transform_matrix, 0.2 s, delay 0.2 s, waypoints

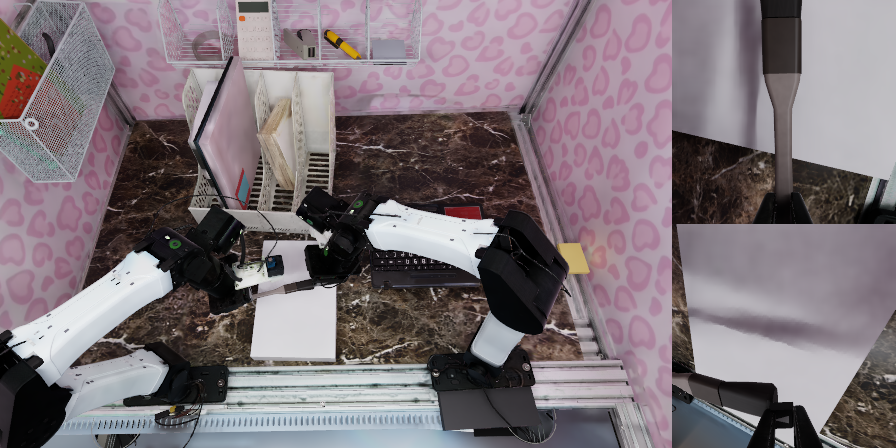R 174 11 105, -10 39 -92, 16 -90 -40, 12. L 147 155 107, 3 -28 -96, -98 -20 3, 10. Camera -137 -27 875, 50 0 -87, -4 -100 -2
right matrix: 0.982 0.159 -0.103 0.174 0.187 -0.903 0.387 0.011 -0.031 -0.399 -0.916 0.105; gripper: 0.012
left matrix: 0.201 -0.979 0.028 0.147 -0.938 -0.201 -0.281 0.155 0.281 0.031 -0.959 0.107; gripper: 0.010

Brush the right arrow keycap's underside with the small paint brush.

right matrix: 0.980 0.177 -0.095 0.174 0.200 -0.889 0.412 0.015 -0.012 -0.422 -0.906 0.113; gripper: 0.007
left matrix: 0.195 -0.980 0.045 0.150 -0.934 -0.199 -0.298 0.152 0.301 0.016 -0.953 0.110; gripper: 0.000
